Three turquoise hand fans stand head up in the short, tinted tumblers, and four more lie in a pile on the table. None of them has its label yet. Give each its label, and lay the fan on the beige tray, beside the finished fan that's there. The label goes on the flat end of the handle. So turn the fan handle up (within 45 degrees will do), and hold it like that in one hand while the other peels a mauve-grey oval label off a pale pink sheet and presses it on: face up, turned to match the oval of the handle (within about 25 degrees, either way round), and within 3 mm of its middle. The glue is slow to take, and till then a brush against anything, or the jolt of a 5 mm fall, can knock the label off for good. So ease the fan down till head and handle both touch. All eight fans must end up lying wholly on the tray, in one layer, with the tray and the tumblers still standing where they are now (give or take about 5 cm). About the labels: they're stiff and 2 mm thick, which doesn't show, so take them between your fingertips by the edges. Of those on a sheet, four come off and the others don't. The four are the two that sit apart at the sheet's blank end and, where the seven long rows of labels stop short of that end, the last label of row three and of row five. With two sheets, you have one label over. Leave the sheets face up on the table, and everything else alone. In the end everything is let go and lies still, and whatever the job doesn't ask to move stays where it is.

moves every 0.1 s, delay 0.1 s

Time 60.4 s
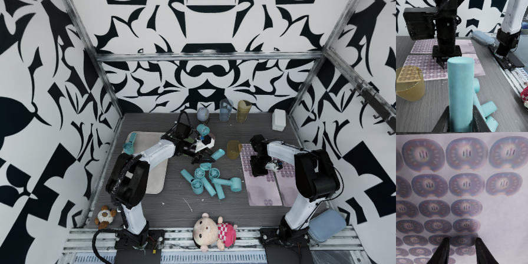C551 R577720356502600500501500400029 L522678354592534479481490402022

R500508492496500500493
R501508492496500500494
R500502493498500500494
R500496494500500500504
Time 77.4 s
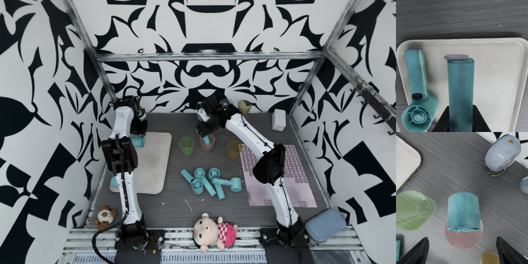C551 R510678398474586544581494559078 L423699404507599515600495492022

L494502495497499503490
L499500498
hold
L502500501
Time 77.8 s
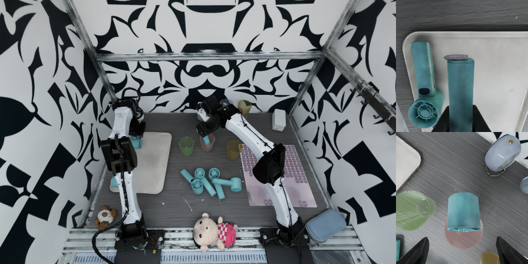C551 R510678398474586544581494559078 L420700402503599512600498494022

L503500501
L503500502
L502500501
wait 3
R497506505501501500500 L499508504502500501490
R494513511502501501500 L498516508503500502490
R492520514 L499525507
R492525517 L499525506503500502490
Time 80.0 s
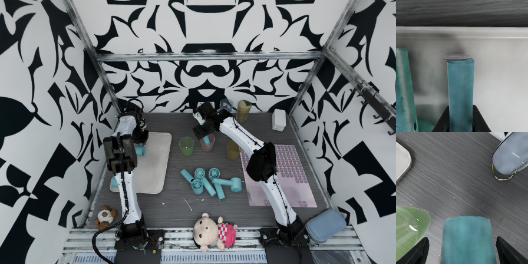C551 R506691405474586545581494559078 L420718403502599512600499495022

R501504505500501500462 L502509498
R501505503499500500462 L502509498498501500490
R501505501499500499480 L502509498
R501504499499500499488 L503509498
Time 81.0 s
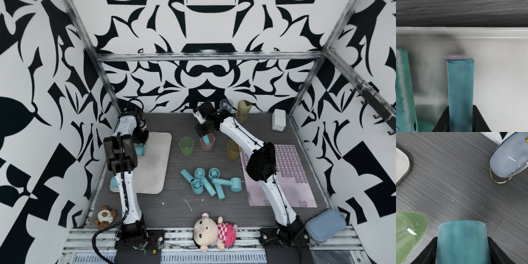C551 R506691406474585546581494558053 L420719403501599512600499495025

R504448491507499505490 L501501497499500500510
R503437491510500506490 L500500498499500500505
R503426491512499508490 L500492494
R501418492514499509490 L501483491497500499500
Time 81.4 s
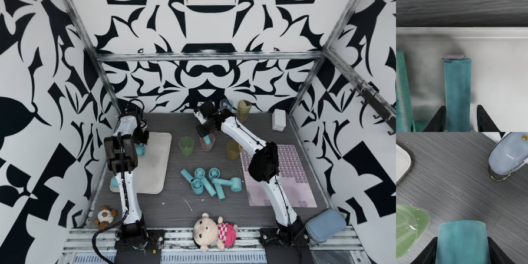C551 R508688404474585546581494558053 L420719403501599512600499494036

R500417491515499510490 L501471489497500499500
R500420490516499510490 L502459488
R499423490517502513490 L505452488499498498500
R497423491520504515490 L509446486499495497500
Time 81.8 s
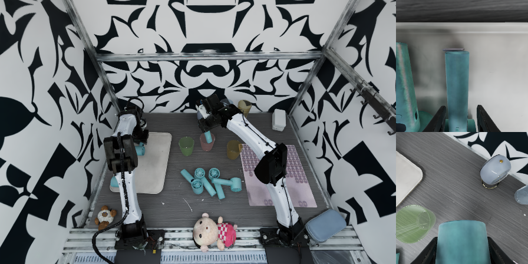C551 R509673403469579553582494558053 L421715402502600509600498494036

R496425490522509520490 L516442485500492495508
R493426488523512523490 L523440484502489493508
R492429484524514527490 L531445481502486490500
R492430483525516530490 L536449481503483488500
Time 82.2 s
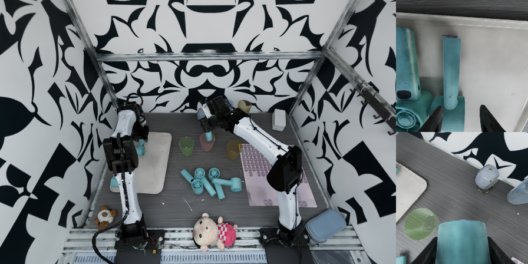C551 R510666398466570563586496551053 L424706399505600507600495501044

R495435481525517531490 L537453480502482487500
R497436480525518532490 L538458477500482486500
R498437479525518533490 L538462475499482486500
R500438478525518533490 L538464474499482486500
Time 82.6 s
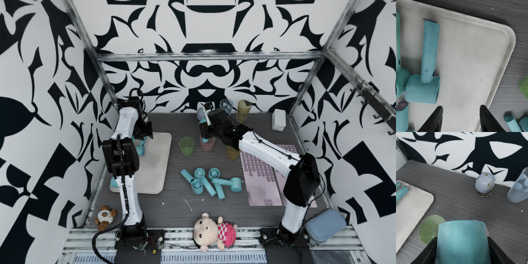C551 R509663390465555576592504539053 L435696395513599509598485516044

R502440478525518534490 L538462473499482486500
R504441477524518535490 L538461475499482486500
R506444475524518536490 L537460476499482485500
R507445473523518536490 L537462475499483485500
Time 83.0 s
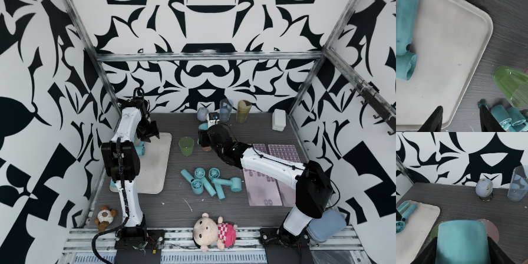C551 R508662382468537587595517528053 L446689389523597510592475531044

R509448471523518537490 L537463474498483485500
R511450471522518538490 L537463474498483485500
R514453470521518538490 L537462475499482485500
R516456469520518539490 L536463475499482485500
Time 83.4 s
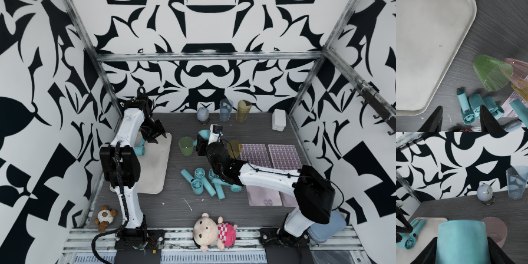C551 R508662373474518595593532519053 L457682383533594511582466546044

R516461467519518539490 L535463476499482485500
R516469466517517539490 L535463478500483485500
R510485467513514532490 L535464479499483485500
R505497467510511526490 L534465479499483485500
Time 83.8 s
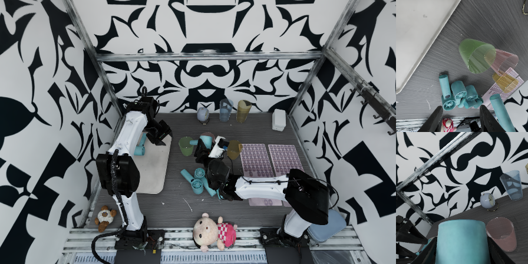C551 R509660363485498599584552514053 L468675377541590514570459559044

R506493476507508521490 L525471485500487488500
R508486484506505516490 L524471484500487488500
R511478492505504513490 L526469484500486488500
R508479494504502510490 L531466479499485486500
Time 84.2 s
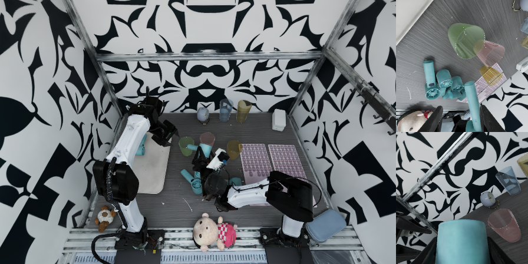C551 R508663357493492599578562511053 L476669373547586518557455568044

R506484496503501507490 L531464479500485485500
R504486496502500505490 L522469484500487488500
R503488496502500504490 L519475488500489489500
R502490496501500503490 L518480492501490490500
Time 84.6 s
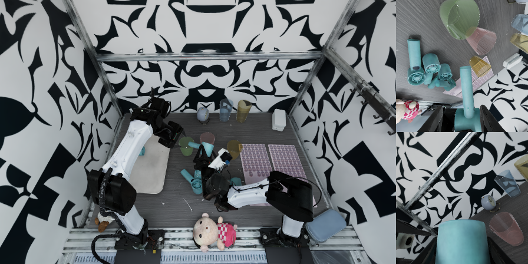C551 R510661357496489599575566510053 L485663367553582522544451575044

R501491496 L518482491501492491500
R500493497 L513481492502494492500
R500495499 L510482493503496493500
L507487493503497495500
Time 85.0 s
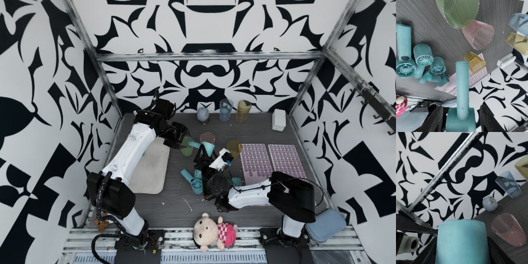C551 R510659356496488599573567511053 L490661366556579525536450579044

L508489491503499496500
L508489491503499496500
L507489492504499496500
L506489492504499496500
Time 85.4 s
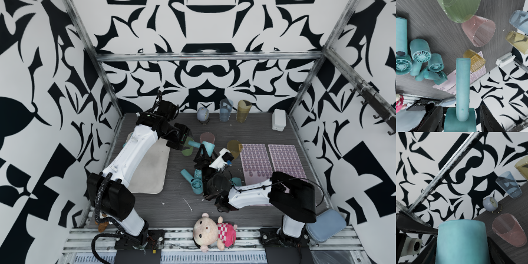C551 R510658356496488599573568511053 L493662365557579524534451580044

L504488494504499497500
L501487495505500497500
L499487496505499498500
L498487496504499498500
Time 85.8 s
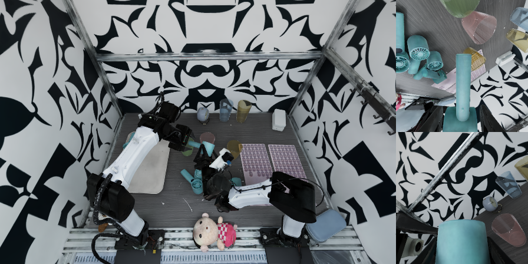C551 R510658356496488599573567511053 L495662364558578524534450580044

L498487496504500498500
L498487496504500498500
L498488496504500498500
L498492497
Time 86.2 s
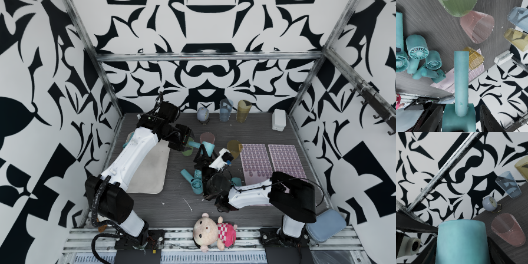C551 R510659356496488599574567511053 L495660364558577526533448579044

L499498499
L500502501
L500503501
L501503501
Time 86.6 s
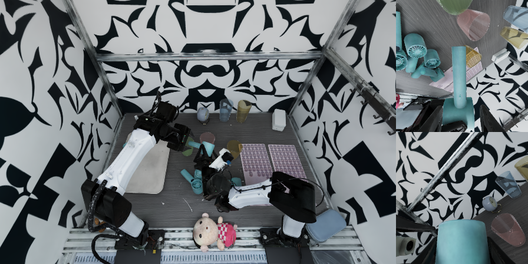C551 R510659356496488599573567511053 L495658363559576528532446578044

L501503501
L501503500
L501502501
hold
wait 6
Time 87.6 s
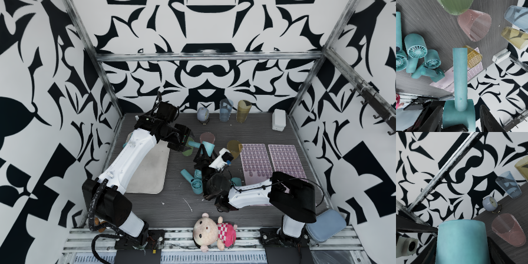C551 R510658356496488599573567511053 L495659363559576527532447578044

hold
L506506504
L512513509499500499500
L516519511
L517523510
L516521507499500500500
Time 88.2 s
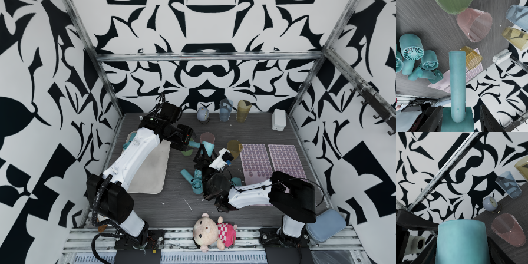C551 R510658356496488599573567511053 L498663365560576526532447579044

L514517507
L511514506
L509513505
L505510503500500501500
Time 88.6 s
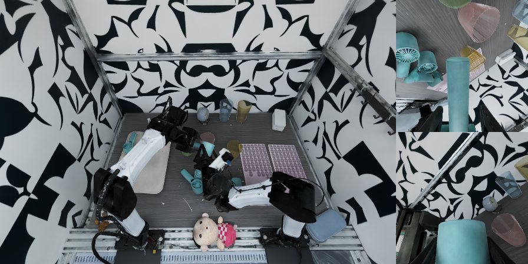C551 R510658356496488599573567511053 L503669366561576525532448579044

L501506501
L499504501
L499503500
L499503500
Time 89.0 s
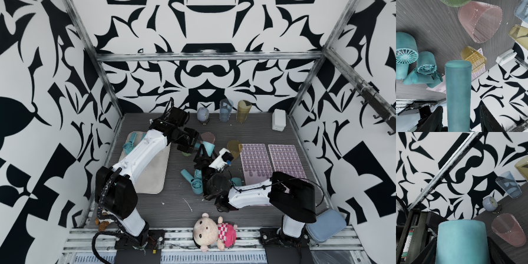C551 R510658356496488599573567511053 L504670367561576524533448579044

L499503500
L499503499500499502467
L498503499500499502467
L499502500500500502482
L499501501500500501490
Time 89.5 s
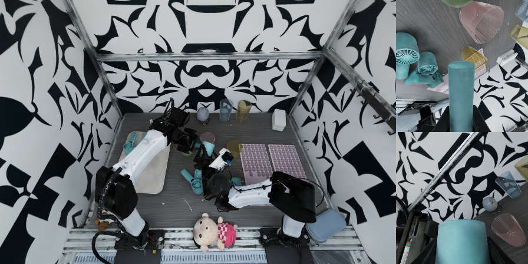C551 R510658356496488599573567511053 L504671367560576524533449580022

L500500500500500501490
L500500500500500501490
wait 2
R500500499500499500528 L499499500
R500501499500499500528 L498499499
R503501488500501500515 L499498500
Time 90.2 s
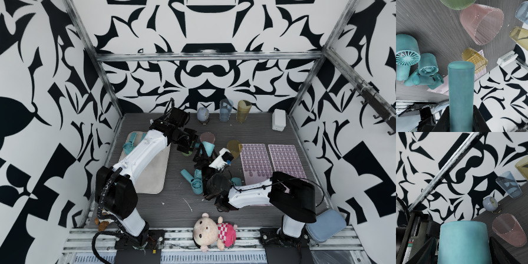C551 R510658356495488599573568512070 L503672367559577524533450580022

R507505478499503500500 L500494500
R510511470498503499500 L502492500501501497490
R513515468496502497500 L502491501502501497490
R520520473494502497500 L502491502502501497490
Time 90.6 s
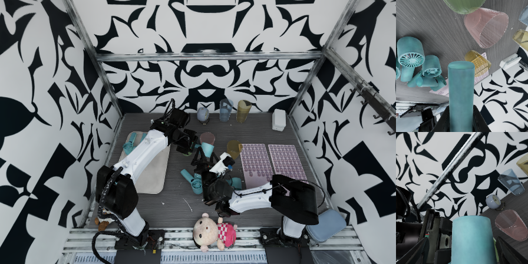C551 R510657349494487599570570514077 L502673366557579523534452581022

R526525479491502497500 L503491502502501497490
R533534487488502497500 L503491502502501497490
R536541491485502495500 L503491502502501497490
R540546496483502494500 L502492501502501497490
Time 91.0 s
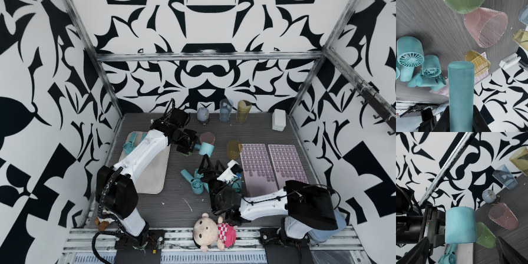C551 R516659342491493599566574511077 L503672366557578523534451580022

R542549500482503494500 L502495501
R532545501486503492500 L501496500
R533546505485504491461 L503496501507506499490
R537546507484504491461 L505496502514511499490
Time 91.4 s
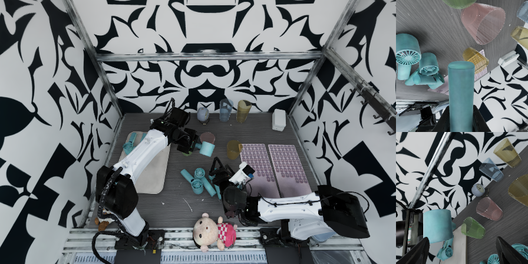C551 R526664341490505599562578502068 L504671367559577523534450579022

R546544509482505493480 L506497501519516500490
R550542508481506495500 L506500498521519500490
R549544507479506495500 L505500496522520501490
R548547506477507494500 L507501496523521500490
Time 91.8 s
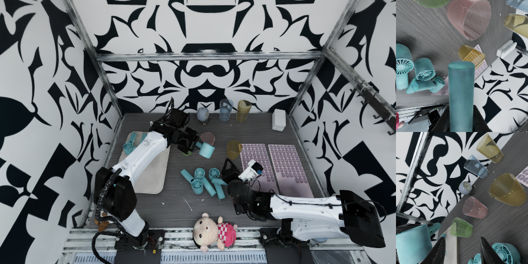C551 R536669345492519598558581489039 L505670368563573527543438565022

R548548505475507494500 L507501495523521500490
R548546503474507495500 L509500495524522500490
R547542502474507496500 L509500495524522500490
R546538501474507497500 L509499495525522500490
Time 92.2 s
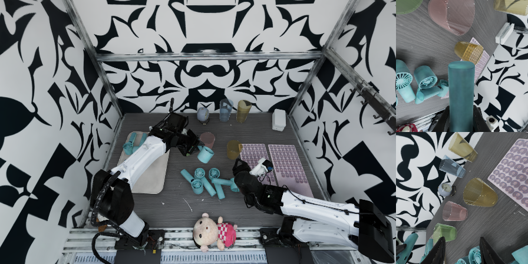C551 R550678348498538592554578469039 L507671367569567528554427542022

R544535500474508498500 L509499494525522500490
R543533499474508499500 L509499494525522499490
R543532497473508500500 L509499494525521499490
R543531496473508501500 L509499493525521499490
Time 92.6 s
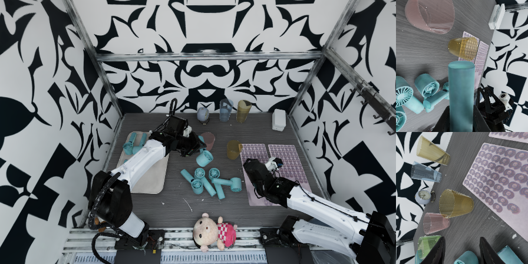C551 R563684351504558582546571447039 L509672366574561526560421514022

R543530495473508501500 L508499493525521499490
R542531494472507501500 L509499494525521499490
R542532493471506500500 L509499493525521498490
R542532492471505501500 L508500493524520498490
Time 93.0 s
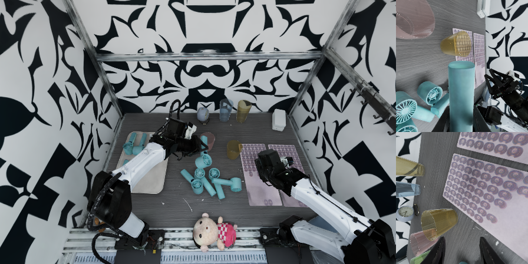C551 R577689354508574567533561428039 L511673364580556524560421486022

R542531490472505502500 L508500492524520498490
R541530489472505502500 L507500493525520498490
R541530487472505503500 L507501493525520498490
R541529487472505503500 L507502493524520498490
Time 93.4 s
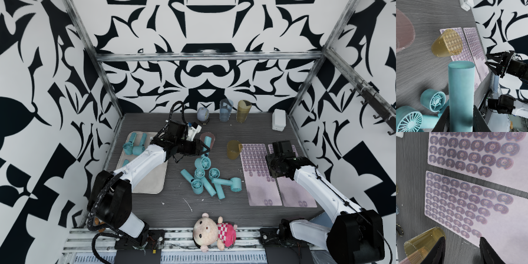C551 R591695356509587548521546413039 L514673362584550519553426459022

R542529485472506504500 L507504492524519498490
R541528483471506505500 L507506492524519498490
R540528482472506506500 L507509492523519499490
R539528480472506506500 L507510493523519499490
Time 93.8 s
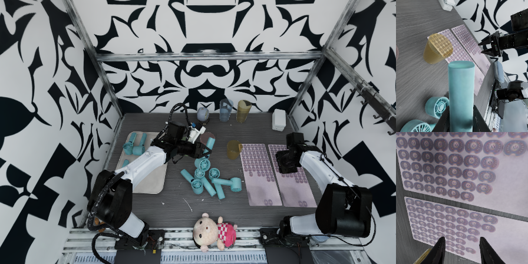C551 R605700357507596528508528404039 L516672360588545514543437435022

R534529481475505505500 L508511493523519498490
R529530482477504505500 L507513493522519498490
R521531483481503503500 L507514491522519498490
R516530484485502502500 L506514491521519498490
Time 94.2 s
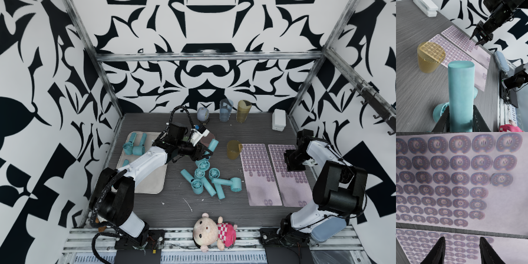C551 R616707358503599513498513401039 L518673359591541508529453416022

R509524483488500501500 L505512492516514499490
R506522486491500500500 L505513492515514499490
R505523488492499500500 L505512492515513499490
R504525487492500500500 L505512492513513499490
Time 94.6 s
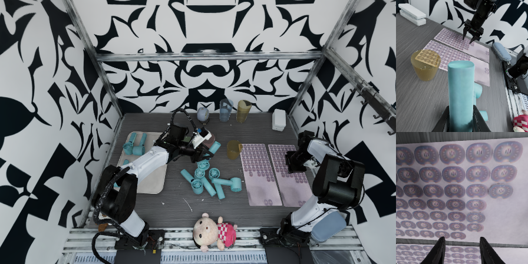C551 R619711358502600509497509400039 L519674358592539503516469406022

R502526482490500500500 L505512492513512498490
R501525478489500501500 L505511492512512498490
R501525476488500501500 L506510492512512498490
R501524476488500501500 L505511492510511499490
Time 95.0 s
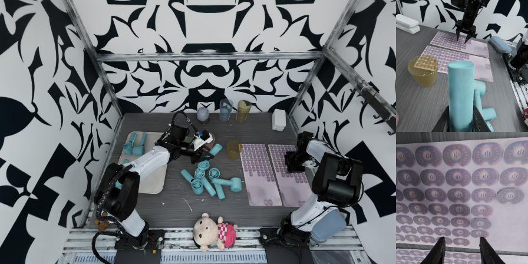C551 R619713360502599510497510401039 L520675357593538499506482402022

R501521476488500501500 L506511492510511499490
R501518477489500501500 L507511492511512498490
R501517478489499500500 L506509493507509499490
R501517478489499500500 L505506494504507499490
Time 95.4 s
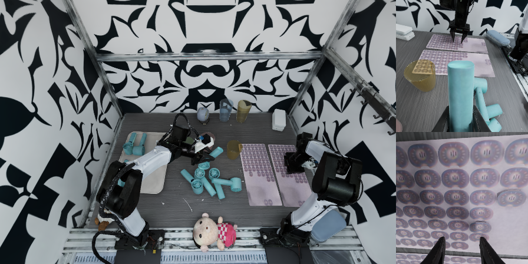C551 R619715359502600509497509400039 L521677355593538495497492400022

R501517477489499500500 L503503496502504499490
R501514479490500500500 L503502496500503499490
R502508484493500499500 L502503496
R502502491496500499500 L502503496
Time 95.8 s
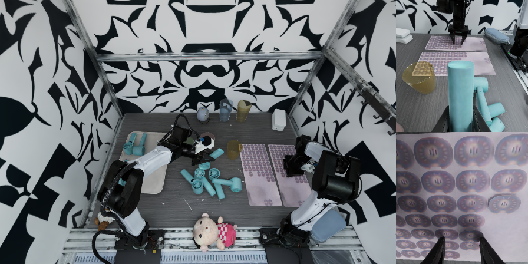C551 R619719356501600503497503400039 L521678355592537494495496400022

R501500495 L502503497
R501500497 L502503498
L501502499
hold
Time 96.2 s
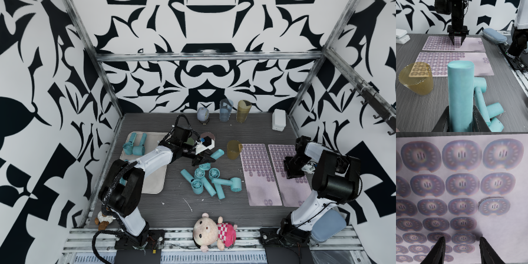C551 R619719354501600501497501400039 L522678354593537492493495400022

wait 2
R499505499499500501500
R498511498498500501500
R498510497
R498507498
R498507498498500501500
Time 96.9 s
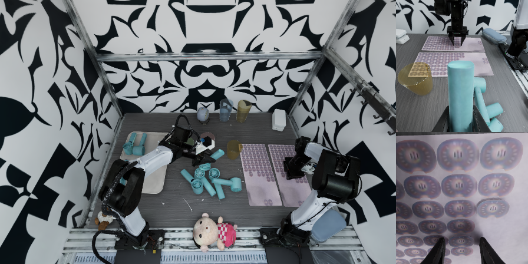C551 R619720353501600499497499400039 L522678354593537491493495400022

R498507498
R498508498
R498508498
R498508498498500501495
R498508498498500501495
R498508497498500501494
R498508496497500501495
R498508496497500501494
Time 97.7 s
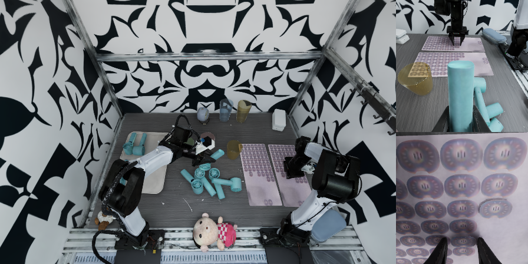C551 R619720354501600500497500400033 L522678354593537491493495400022

R498508496497500501500
R498508495497500501494
R498508495497500501495
R498508495497500501493
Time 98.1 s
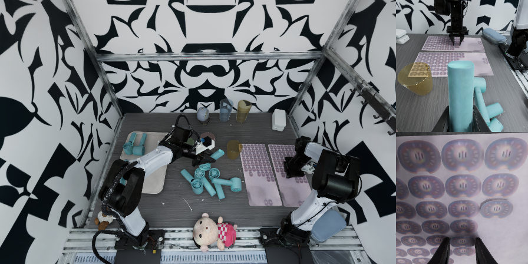C551 R620720354501600500497500400028 L522678354593537491493495400022

R498508495497500501494
R498502496498500500494
R498496497500500500504
R498491497501500499500
R498486497502500499500
R497479497504499499500
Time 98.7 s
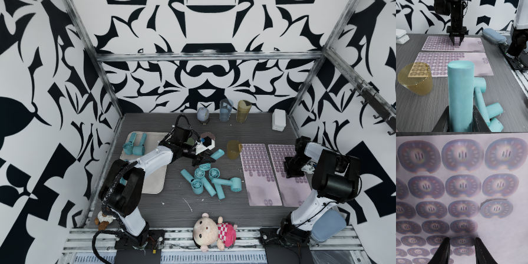C551 R619720354501600500497500400027 L522678354593537491493495400022

R496471498505499498500
R492464501508496499500
R487462502508494500500
R479463503508489502500
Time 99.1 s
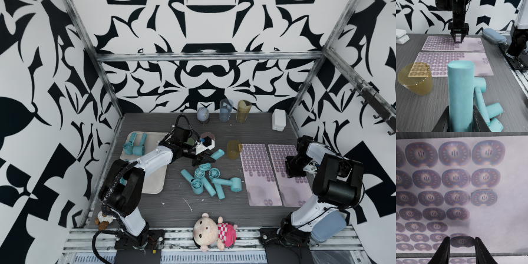C551 R619714352502600503498503400027 L522678354593537491493495400022

R470464504507486504500
R462464506508482506500
R458463507508480508500
R457462508509479508500
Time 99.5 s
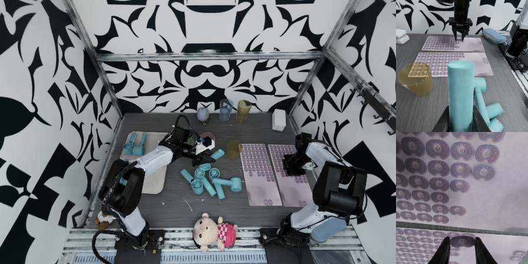C551 R611707351499600506511506401027 L522678354593537491493495400022

R456463508509479508500
R455463507509479508500
R456463507509479509500
R456462507509479509500
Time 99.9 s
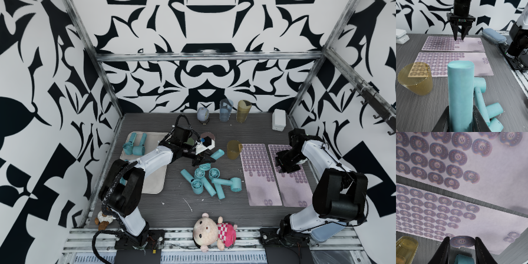C551 R599699353491599509530511405027 L522678354593537491493495400022

R456462506509479509500
R454462505509479509500
R454461503509479510500
R455461503509479510500
